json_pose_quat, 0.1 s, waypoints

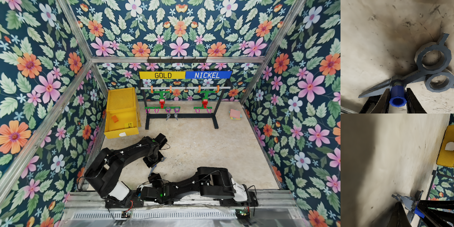R 129 164 11, 75 35 -57, 50 26 82, 0. L 186 158 34, -2 0 -100, 63 -78 -1, 21. Camera -117 68 886, 63 -1 -77, -1 -100 0
{"right": {"position": [0.129, 0.164, 0.011], "rotation": [0.254, 0.466, 0.753, 0.389], "gripper": 0.000}, "left": {"position": [0.186, 0.158, 0.034], "rotation": [0.002, -0.943, -0.332, 0.011], "gripper": 0.021}}

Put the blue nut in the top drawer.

{"right": {"rotation": [0.254, 0.465, 0.754, 0.389]}, "left": {"position": [0.186, 0.159, 0.038], "rotation": [0.006, -0.796, -0.606, 0.000], "gripper": 0.010}}
